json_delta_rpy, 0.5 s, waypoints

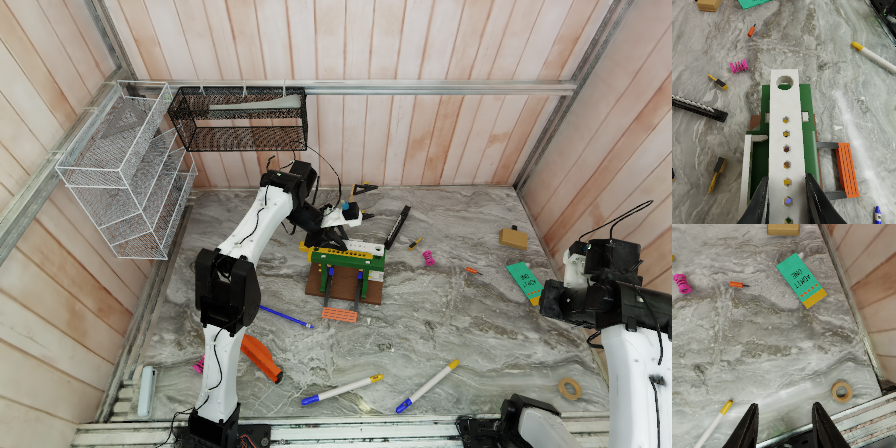R 196 -374 232, 45 -16 -88, -34 -94 0, 38. L 394 39 178, -13 -71 -69, -98 18 0, 25. Camera -123 71 887, 63 -2 -78, -2 -100 0

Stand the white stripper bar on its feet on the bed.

{"right": {"position": {"x": 1.9, "y": 0.5, "z": -1.7}, "rotation": {"roll": 0.2, "pitch": 0.2, "yaw": 0.6}}, "left": {"position": {"x": -2.3, "y": -2.3, "z": -11.7}, "rotation": {"roll": 0.4, "pitch": 0.0, "yaw": 0.4}, "grip": 0.00}}
